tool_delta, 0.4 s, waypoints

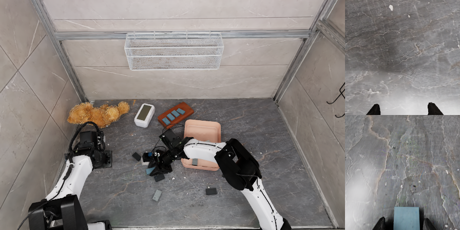R -101 869 410, -72 65 -23, -29 2 96, 37. L -302 797 420, -4 91 42, 100 -1 10, 44. Camera 885, 0 76 65, 100 1 0

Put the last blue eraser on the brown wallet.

R502502500499500500499 L500500500500500500499
